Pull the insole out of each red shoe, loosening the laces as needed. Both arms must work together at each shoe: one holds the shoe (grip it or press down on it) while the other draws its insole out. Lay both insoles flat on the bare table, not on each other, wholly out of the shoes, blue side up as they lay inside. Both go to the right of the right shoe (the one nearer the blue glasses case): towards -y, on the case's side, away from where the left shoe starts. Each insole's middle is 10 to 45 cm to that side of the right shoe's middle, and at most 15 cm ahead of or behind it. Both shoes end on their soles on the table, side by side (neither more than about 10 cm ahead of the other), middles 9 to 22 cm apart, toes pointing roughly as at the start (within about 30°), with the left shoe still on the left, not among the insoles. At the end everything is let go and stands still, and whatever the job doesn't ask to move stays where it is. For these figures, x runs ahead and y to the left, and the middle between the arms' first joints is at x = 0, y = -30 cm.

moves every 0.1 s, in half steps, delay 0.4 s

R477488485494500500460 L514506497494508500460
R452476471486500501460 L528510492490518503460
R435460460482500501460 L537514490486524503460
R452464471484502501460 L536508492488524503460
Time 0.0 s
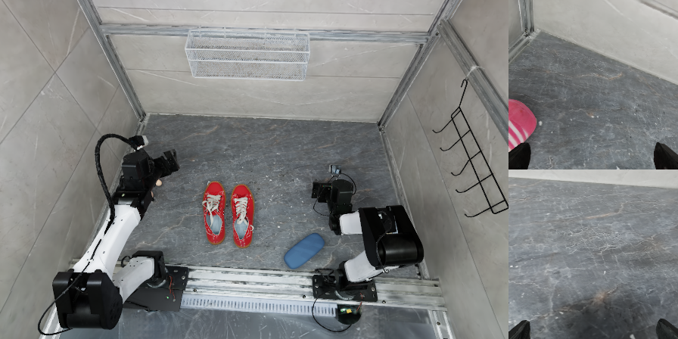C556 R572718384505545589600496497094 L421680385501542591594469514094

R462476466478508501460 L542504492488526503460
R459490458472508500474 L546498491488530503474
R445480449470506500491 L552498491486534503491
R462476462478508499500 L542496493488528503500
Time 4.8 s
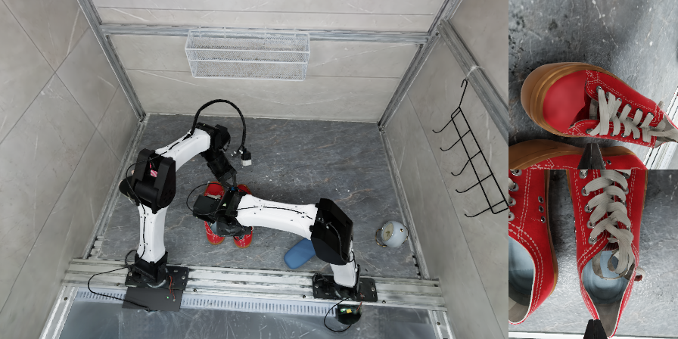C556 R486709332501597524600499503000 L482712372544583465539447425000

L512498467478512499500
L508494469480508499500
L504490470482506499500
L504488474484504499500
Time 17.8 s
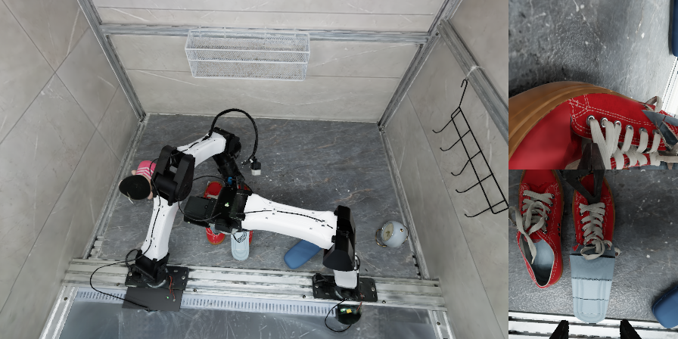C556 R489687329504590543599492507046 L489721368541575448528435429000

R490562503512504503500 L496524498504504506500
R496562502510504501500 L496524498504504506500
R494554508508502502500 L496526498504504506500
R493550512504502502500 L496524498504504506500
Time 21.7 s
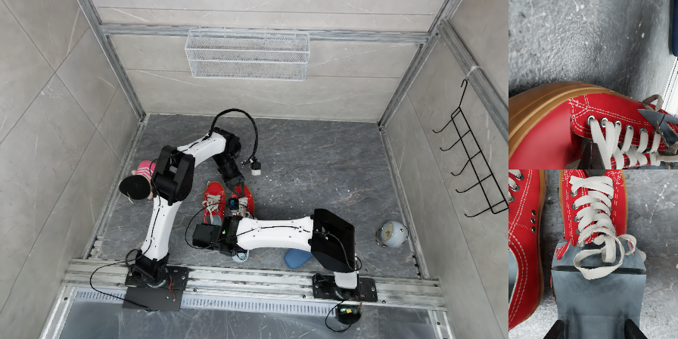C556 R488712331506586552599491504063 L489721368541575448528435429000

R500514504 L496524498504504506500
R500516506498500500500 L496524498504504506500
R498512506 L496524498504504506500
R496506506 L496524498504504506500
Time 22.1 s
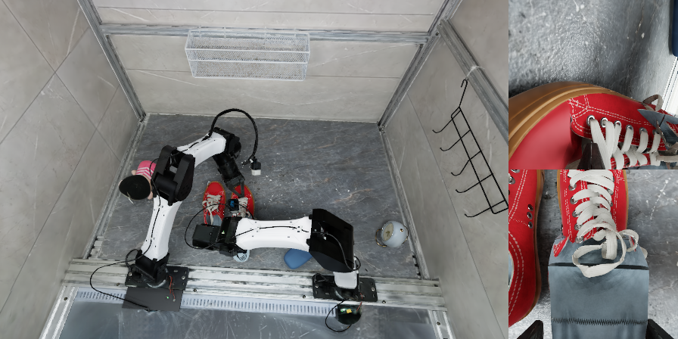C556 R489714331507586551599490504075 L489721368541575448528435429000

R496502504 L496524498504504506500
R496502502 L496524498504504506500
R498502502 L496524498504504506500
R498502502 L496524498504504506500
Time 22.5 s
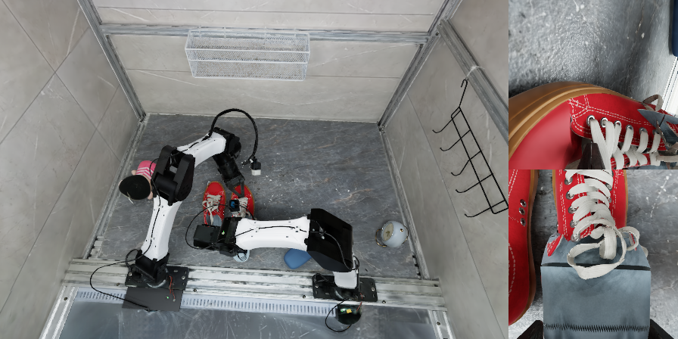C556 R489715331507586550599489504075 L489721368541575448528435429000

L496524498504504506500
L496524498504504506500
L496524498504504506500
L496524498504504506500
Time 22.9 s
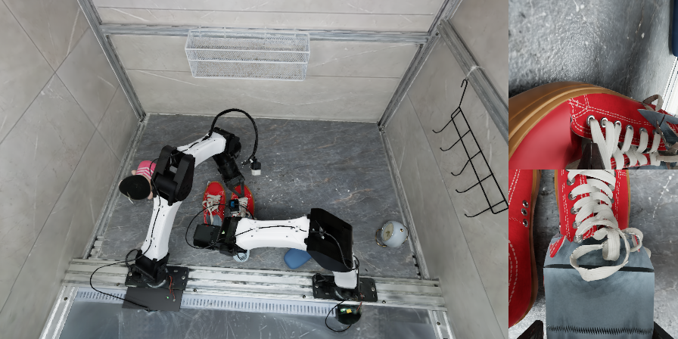C556 R489716331507587550599490505075 L489721368541575448528435429000

R500498500500500500460 L496524498504504506500
R500498500500500500460 L496524498504504506500
R502498500500500498460 L496524498504504506500
R500498500500500500460 L496524498504504506500
R500498500500500500460 L496524498504504506500
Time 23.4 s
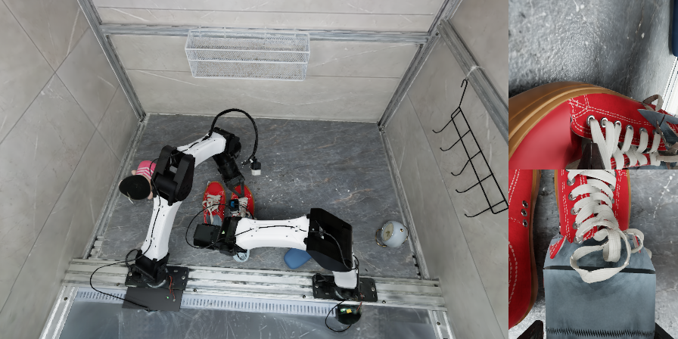C556 R489716331506587550599490505057 L489721368541575448528435429000

R500498500500500500460 L496524498504504506500
L496524498504504506500
L496524498504504506500
L496524498504504506500
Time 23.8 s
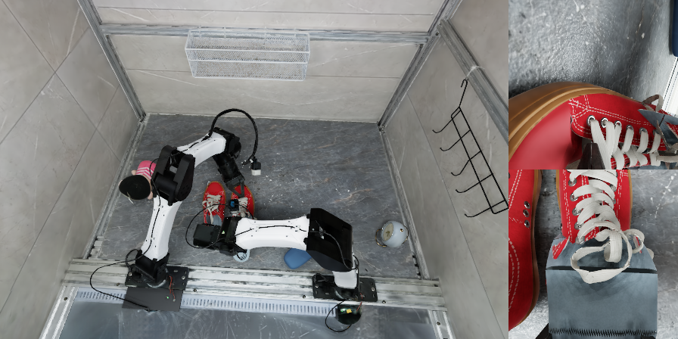C556 R488716331506587550599490505054 L489721368541575448528435429000

L496524498504504506500
L496524498504504506500
L496524498504504506500
L496524498504504506500
L496524498504504506500
R500484504486502501490 L496524498504504506500
R500470506470504502490 L496524498504504506500
R500458506456504503490 L496524498504504506500
R502450506454502503460 L496524498504504508500
R504452492458498501460 L494522496502504508500
R504460474462496500460 L494522496502504508500
R505462458468496498460 L494522496502504508500
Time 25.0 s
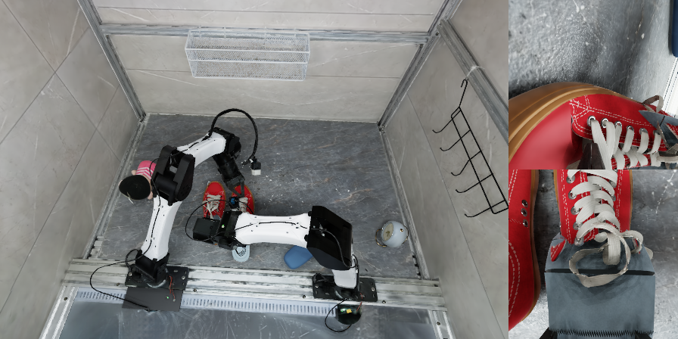C556 R488713332507592539600492502041 L489721368541575448528436429000

R507462449474496498490 L494522496502504508500
R505458448480498497490 L494522496502504508500
R507456447482498497490 L494522496502504508500
R505446452494498498490 L494522496502504508500
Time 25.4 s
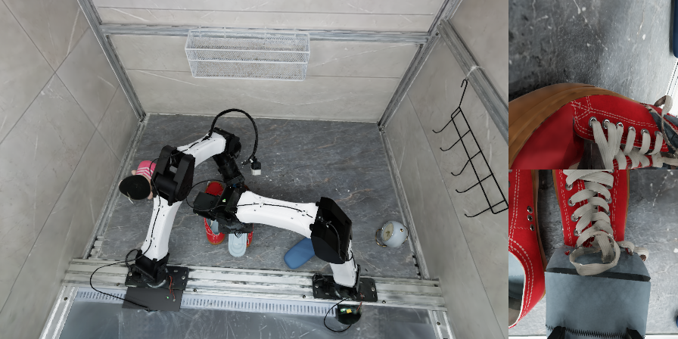C556 R488705332505598521600494502041 L489721368541575448528436429000

R505438456506498500490 L494522496502504508500
R508426463522500499490 L494522496502504508500
R510410473534500500490 L494522496502504508500
R511426487530502502490 L494522496502504508500
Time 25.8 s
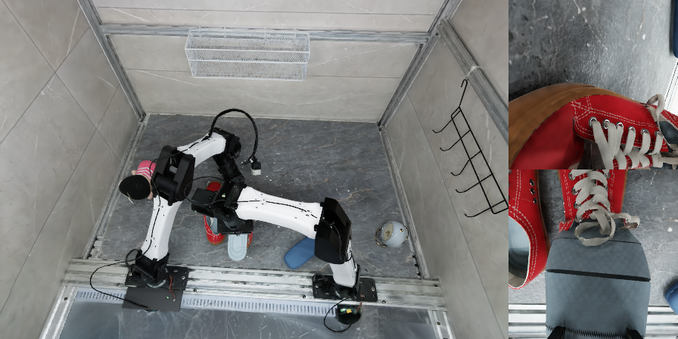C556 R488698327505599514600494504041 L489721368541575448528436429000

R512448499522504503490 L494522496502504508500
R516468507514506503490 L494522496502504508500
R512474507510506503490 L494522496502504508500
R508476506508504506490 L494522496502504508500
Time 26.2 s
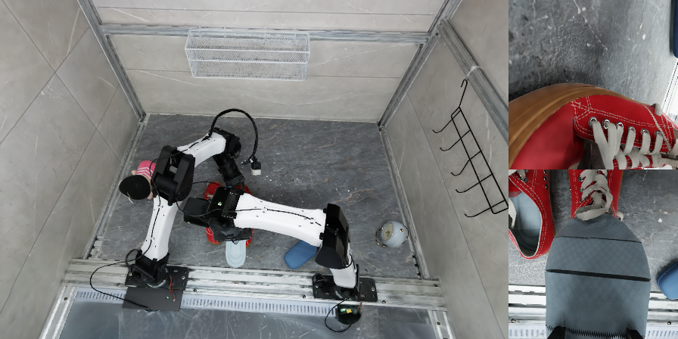C556 R487689321506597523599492507041 L489721368541575448528436429000

R506476504508502506490 L494522496502504508500
R504478502506502508490 L494522496502504508500
R502482502504502506490 L494522496502504508500
R500492500 L494522496502504508500
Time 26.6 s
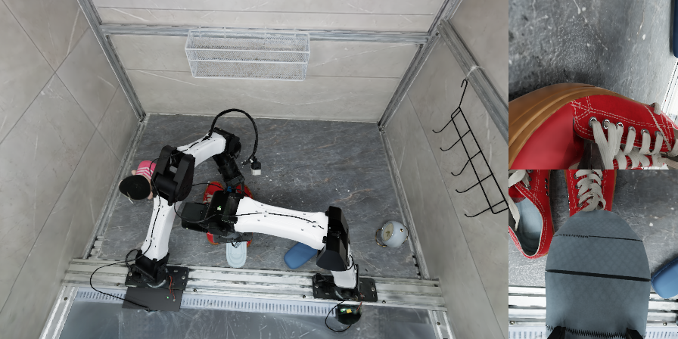C556 R488688321508596526599490505041 L489721368541575448528436429000

L494522496502504508500
R498504498 L494522496502504508500
R498504498 L494522496502504508500
R498504498 L494522496502504508500
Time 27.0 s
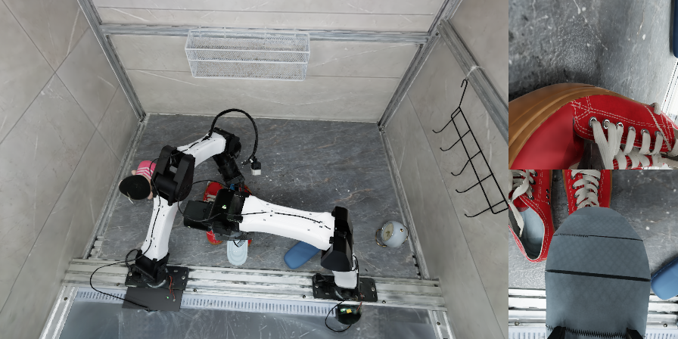C556 R489685322505595529600493503041 L489721368541575448528436429000

R498504498 L494522496502504508500
R498504498 L494522496502504508500
R498504498 L494522496502504508500
R498504498 L494522496502504508500
R498504498 L494522496502504508500
R498504500 L494522496502504508500
R498504500 L494522496502504508500
R498504500 L494522496502504508500
R498504500 L494522496502504508500
R498504500 L494522496502504508500
R498504500 L494522496502504508500
R498504500 L494522496502504508500
R519508521502500500490 L494522496502504508500
R541510542506500500490 L494522496502504508500
R562510558510498499490 L494522496502504508500
R547490551512498505490 L494522496502504508500
R545480555515496509490 L494522496502504508500
R546484559517496509490 L494522496502504508500
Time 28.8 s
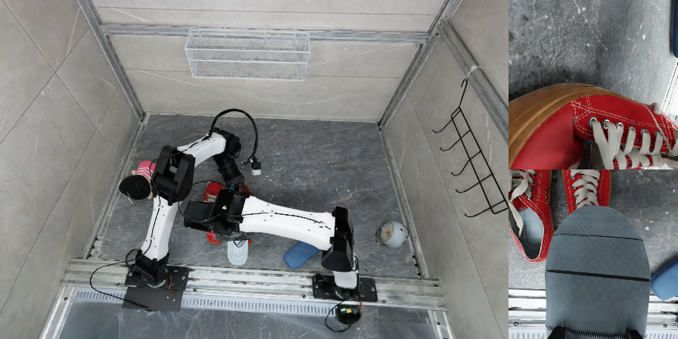C556 R491688323508595529600491504041 L489721368541575448528436429000

R560496567516496507490 L494522496502504508500
R545492555514498505490 L494522496502504508500
R541490556516496507490 L492496494502504508500
R542492560518494507490 L490470493502504508500
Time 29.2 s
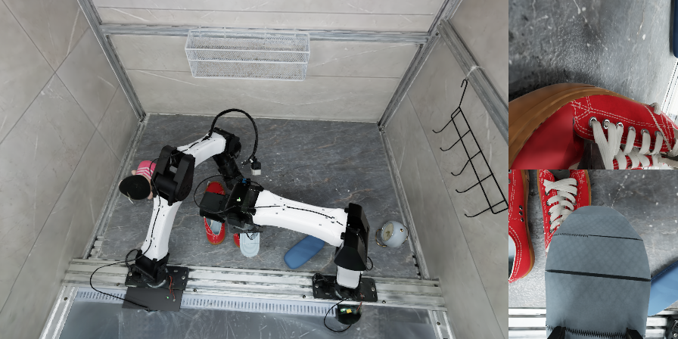C556 R499689330507594532600491504041 L489721368541575448528436429000

R556498567518494505490 L489444491502504508500
R561502579518496505490 L483432489503498512540
R551506579520496507490 L477422491503490512540
R538510570518494507490 L476424493505486512540
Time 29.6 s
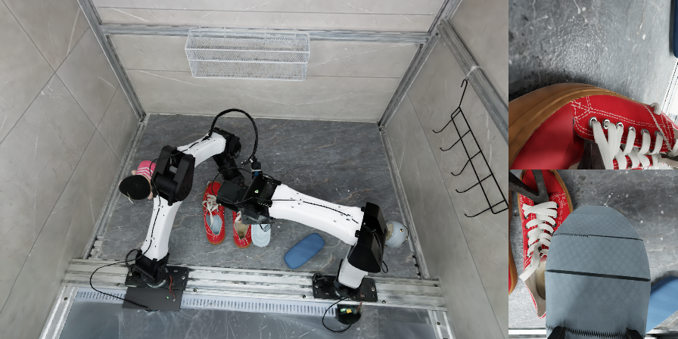C556 R508691338507593536600491503041 L489721368541575448528436429000

R526524569518494507490 L470434496507478516540
R516534569518492507490 L466448496507470522540
R510534566516494507490 L464464494505468524528
R504538566516494507490 L466472500507466524512
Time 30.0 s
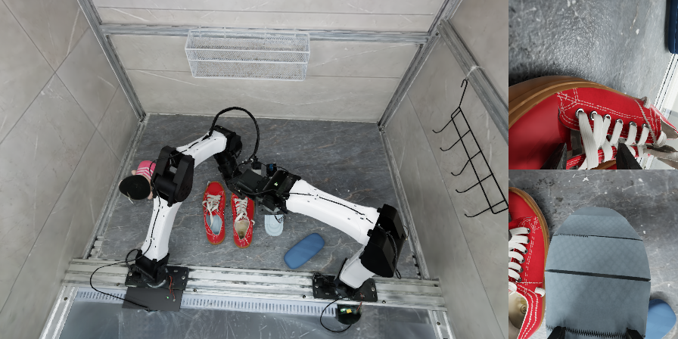C556 R519694348508591540600490502041 L488716367537577448531437429046

R496542568517496509490 L468476506511464523505
R496550562514496507490 L470476508511464521500
R495564550512496507490 L467472510514460525500
R492570541510496507490 L463472510514456527500
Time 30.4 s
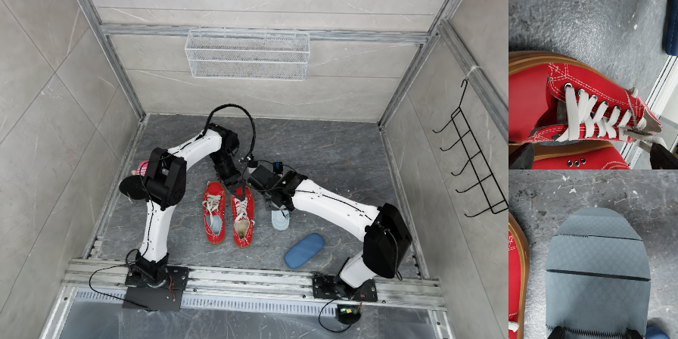C556 R523702356507590544599490503041 L484712364535580452545440434093

R489574525509498510490 L458474508514450531500
R487574513509498512490 L456474509514448531500
R486570505507500512490 L456476509516446533500
R484564503507500514490 L457478511516446533500
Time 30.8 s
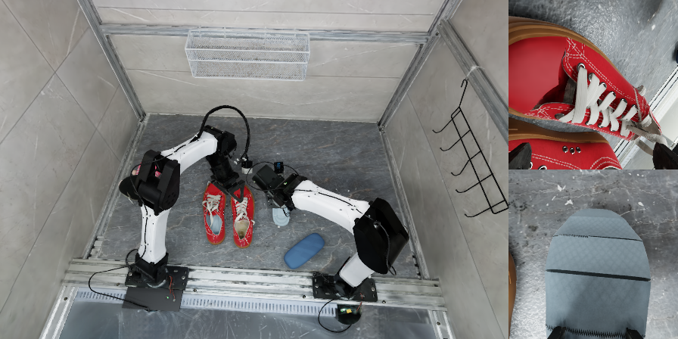C556 R525713362507588546599490504041 L481712363532585458562448441093

R481540509507500514490 L467478512514460525500
R481532509507500514490 L467478512514460525500
R479528509507500514490 L464480508514458527500
R482522507505500512490 L458478503514452531500
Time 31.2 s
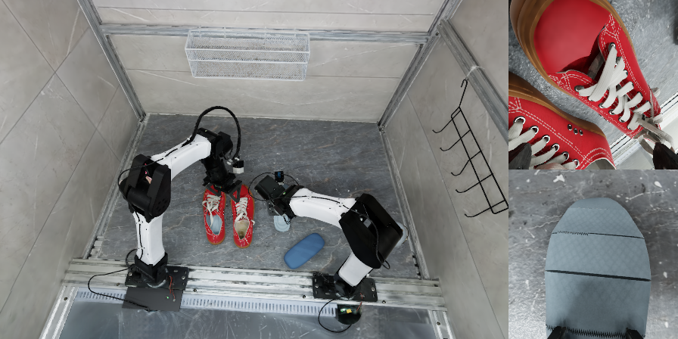C556 R526726361507588546599489504041 L475711361526591467581461456093

R484514505503500510490 L458474503516450533500
R484502505502500508490 L466476508515460523500
R486500505502500508490 L466478508513462523500
R488500503502500508490 L466480506513464521500
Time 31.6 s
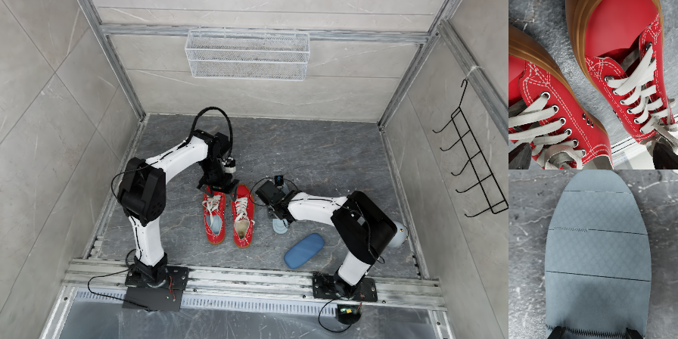C556 R525731361506588547600491504041 L471711361519594472592473470093

R488500503502500508490 L466480504513464523500
R490502503502500506490 L474478504513474517500
R496502500 L474476504513474515500
L472478502511474517500
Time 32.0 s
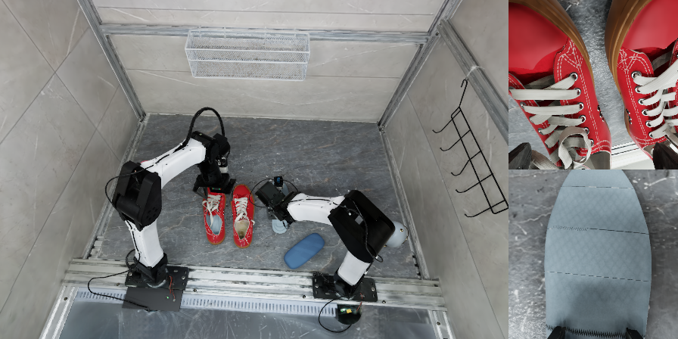C556 R524731362504587548600493504041 L467711360511597477598486488093

L468476500511470519500
L468476500511472519500
L472476500509480515500
L476478499509486512500
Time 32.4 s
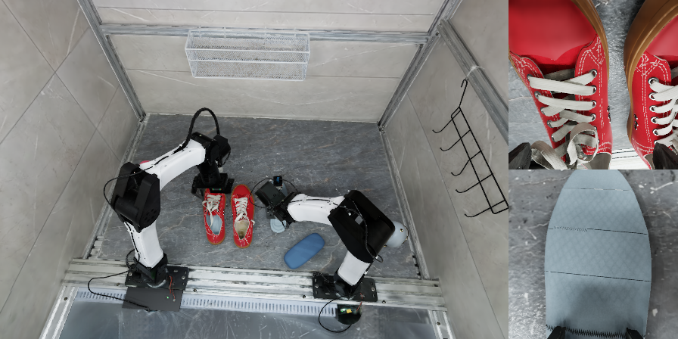C556 R523731362502587549600495504041 L466710360508598480600492497093

L480478499508490508500
L482478499508492506500
L484478499508494506500
L484476501508496504500
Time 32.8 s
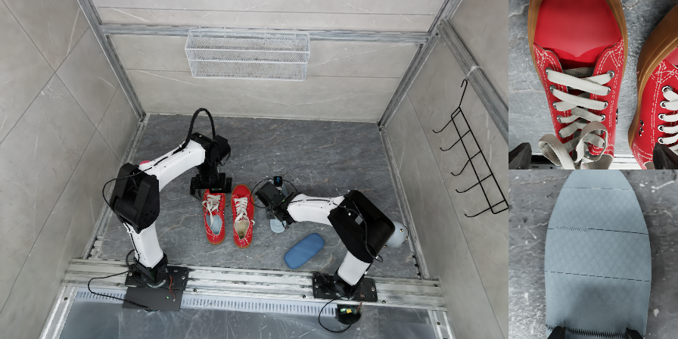C556 R523732362502587549600495504041 L464710360503598481600498506093

L486480501506496504500
L490488501
L494496500
hold
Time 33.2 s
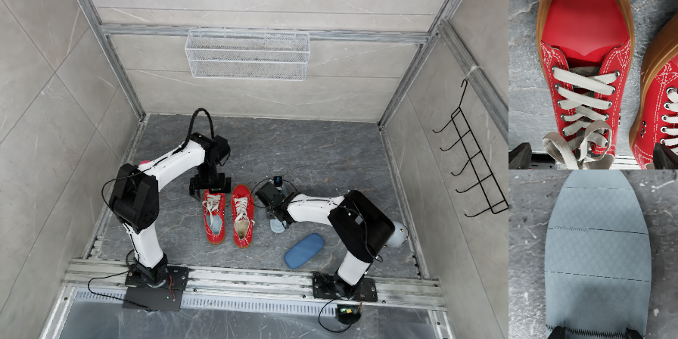C556 R523732362502587549600495504041 L463709360502599483600499507093

hold
hold
hold
hold
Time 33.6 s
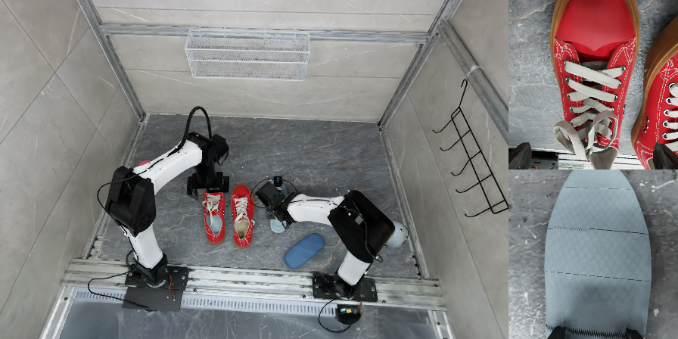C556 R523732362502587549600495504041 L462708360501599484600500508093

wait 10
R500498500500500500536 L502526500
R500498500500500500536 L504552500500498500500
R500498500500500500532 L502574496
L502586494
R498468502 L504586496
R498440502 L508586498
R494416504 L508580498
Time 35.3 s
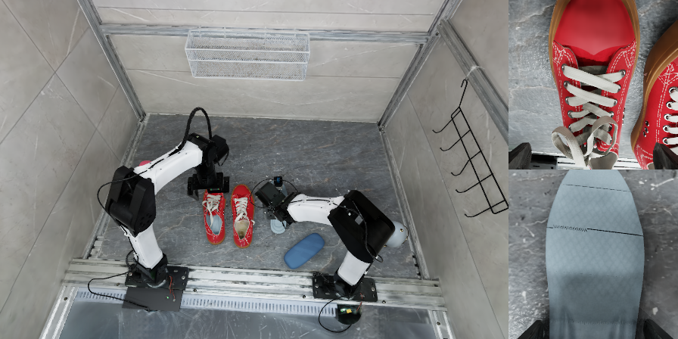C556 R524732362503587549600495504076 L462711359501599485600500508093

R490408509 L508570498
R494422504 L508558500
R502456498 L506542500
R504466496 L506530498
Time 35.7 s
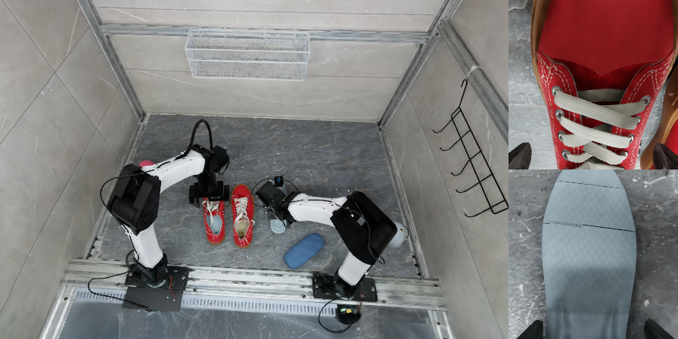C556 R524727361503588548600494504076 L461723358501599484600501509093

R502466498 L504522494
R496458504 L499520490
R492454508 L497520488
R492458508 L497518488
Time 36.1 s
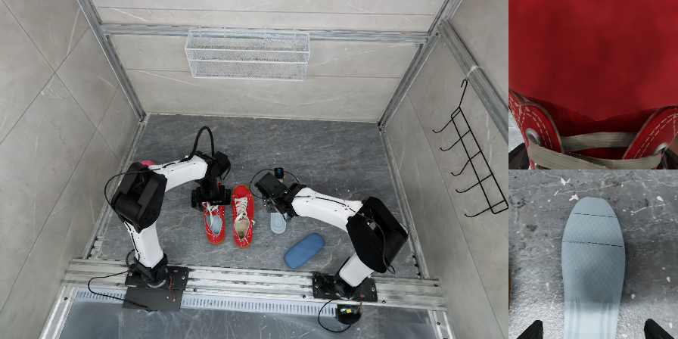C556 R524718361503588548600494504076 L462728359502599486600499509093

R494462506 L497516490
R494464506 L500510494
R494462506 L500508494
R494468506 L498508494
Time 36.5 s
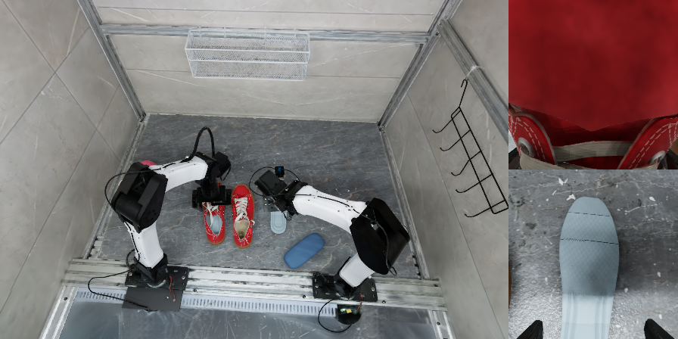C556 R524714361503588548600494504076 L462729358502599486600500509093

R494472506 L498506494
R494478506 L498506494
R492480508504502504500 L498506492496500500460
R491480511504502506500 L498504492496500500460
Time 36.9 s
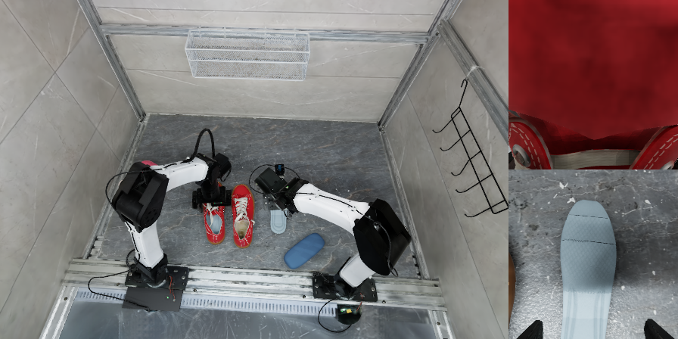C556 R524712361504588547600493504076 L462729359501599487600500510093

R491478511506500506500 L500504492496500500460
R492482508504500504500 L500504492496500500460
R494488504 L498504492496500500460
R496494504 L498504492
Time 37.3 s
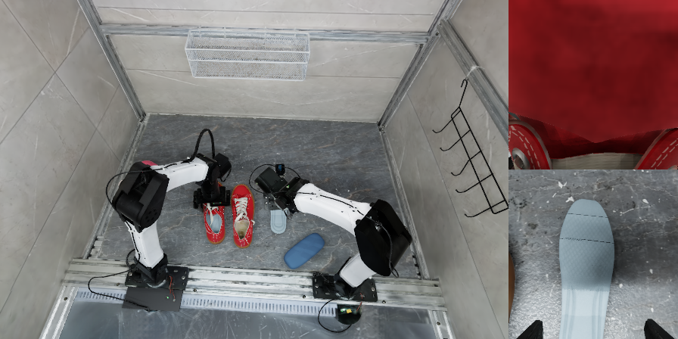C556 R524711361504588547600493504076 L462730359501599487600500510086

L498504492
L498504492
R502504500 L498504492
L498504492
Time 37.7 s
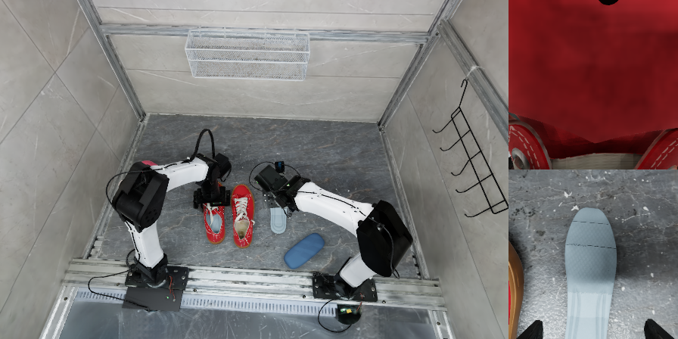C556 R523709362502587549600495504076 L462730359501599487600500510086

R502504498 L500504492
L498504492
L498504492
L498504492
L500504492
L500504492
L498504492
L498504492
L498504492
L498504492
L500504492
L498504492
L498504492
L498504492
L498504492
R504496502502504506460 L498474494
R508488506505506512460 L498444498
R509480510507508518460 L498418500
R505468516510510525463 L500392506
R501464520510510529472 L505376512
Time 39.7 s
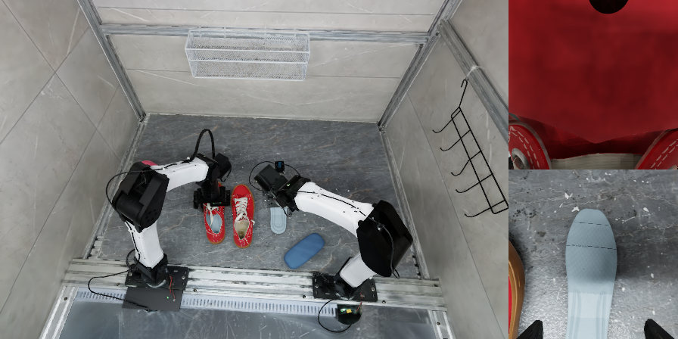C556 R523709362502587548600495504058 L462730359501599487600500510086

R497466518510510529494 L500374508
R497468516510510531500 L500370506510498493490
R497466516510510535500 L502368506516498493490
R495468516508508532500 L500384502516498493490
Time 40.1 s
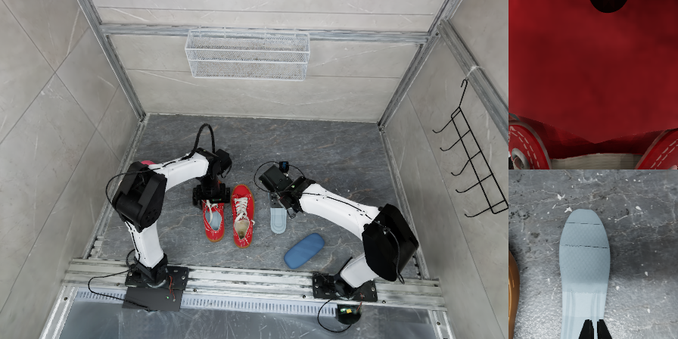C556 R526707362500586550600500500000 L463722360499599484599502510086

R495464518510508533500 L509388512527496490490
R493462520510508535500 L515396517537496490490
R499460520512510537500 L524396527551494487490
R499454522514512541500 L530390540561492484490
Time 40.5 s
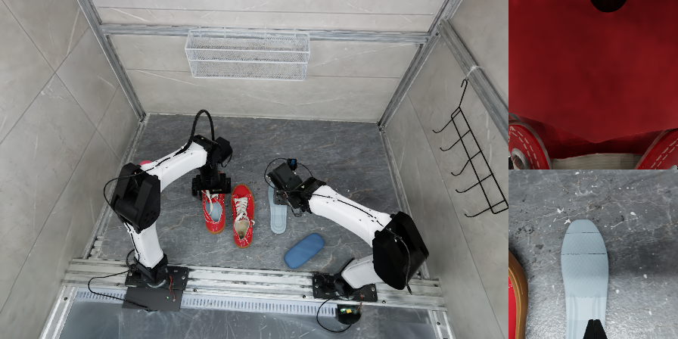C556 R529704363494584553599510495000 L464709362501599487600501510086

R497452522516510541500 L535388552569490480490
R497452524516510541500 L536392560571488478490
R497450524516508541500 L536398562571486478490
R496448526518508541500 L534400562571484478490
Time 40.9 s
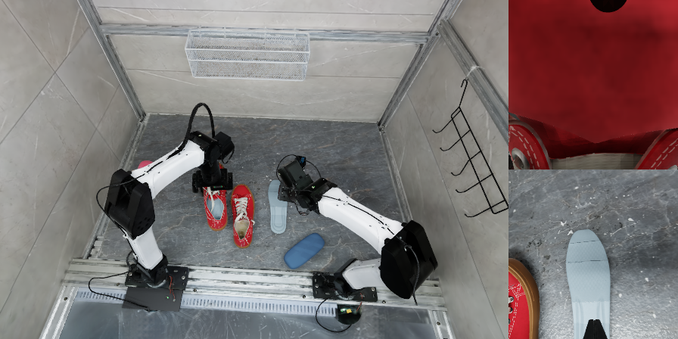C556 R531701365487581557597523489000 L468701362503600500600497509086

R498446526518506541500 L536398566571482474490
R496444526521506543500 L536392570572482470490
R498442526523506543500 L536386572574480466490
R498440526522504541500 L538380574578480463490
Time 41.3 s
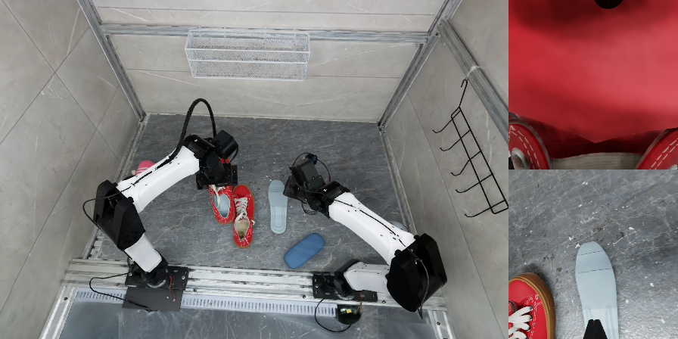C556 R534697367480576562592537484000 L473694366508597524599490510086

R498436528524504541500 L540376574578478459490
R498434528526502540500 L543370576580476457490
R498434526526502540500 L543364578579474453490
R493444522522498531500 L532368568566478458490
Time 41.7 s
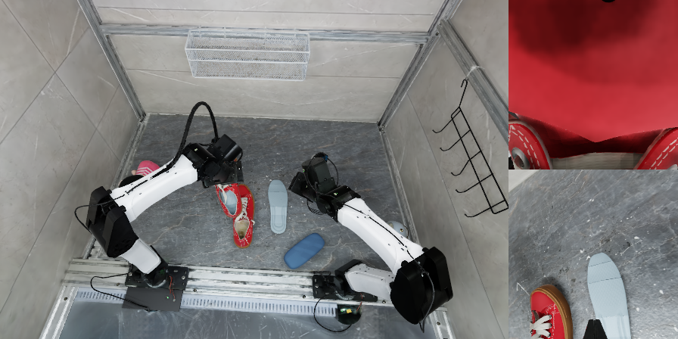C556 R537693369473568568584552482000 L478690371512589545598481511086

R493440522524498531500 L530360566567478454490
R491448519520496525500 L519366555556482459490
R497444518524498527500 L523364555561480454490
R499436522526498531500 L529358556565478450490
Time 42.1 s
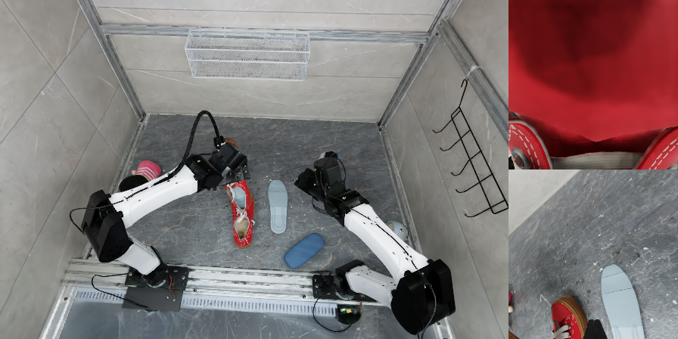C556 R540688372468559574575564482000 L483688376516576563595471510086

R497444518524498527500 L525360551559480452490
R499438520528498528500 L527352554561478448490
R493444516523496521500 L517360547553480453490
R501438518528496524500 L521362551557478450490
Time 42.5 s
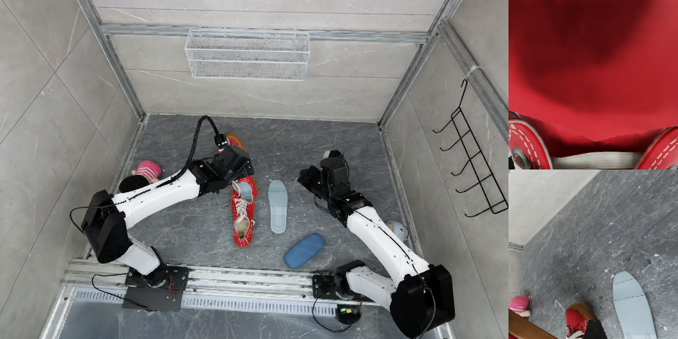C556 R541685373465552578568571484000 L487686381518565574592463510086

R503428522532496526500 L525366553559478446490
R509424523534496530500 L533364556563474440490
R507418524538496532500 L536360558564474434490
R499426516531494524500 L523362545557478441490
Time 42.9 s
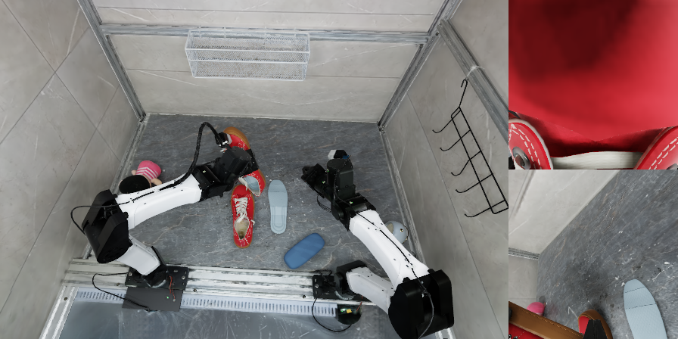C556 R542682375462545581562577487000 L490681385521552583587452508086

R499424514533492524500 L517354543556478437490
R495430510529492518500 L504356532549480445490
R503428514533494520500 L510356535550478439490
R505424514535492522500 L516360537552478435490
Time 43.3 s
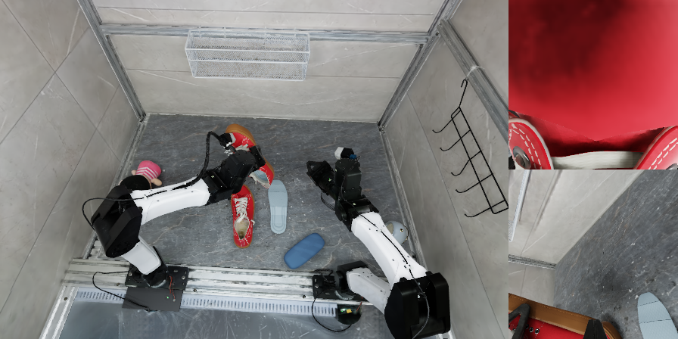C556 R546678378461533586553584492000 L497680390521536591580441505086

R513418517539492524500 L522360541556478427490
R513416519541492524500 L523352543557478422490
R503428514535490518500 L510342529552482429490
R494440506529490510500 L497330518546484437490
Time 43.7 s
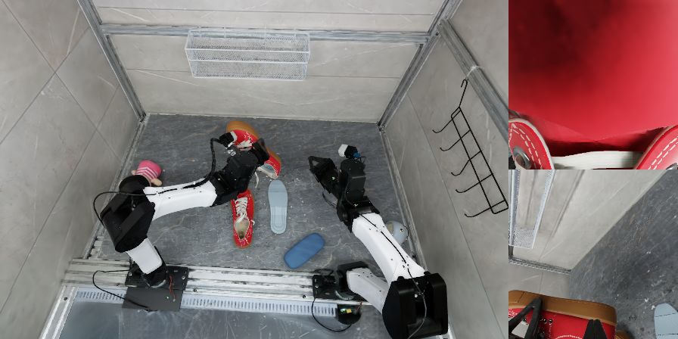C556 R548672381459520589545589500000 L500678395519521596572430501086

R490450499522490507500 L486330505541488445490
R492460496518492505500 L486344503535490452490
R500452504524492507500 L497354512539488444490
R511440509531492510500 L509356521544486433490
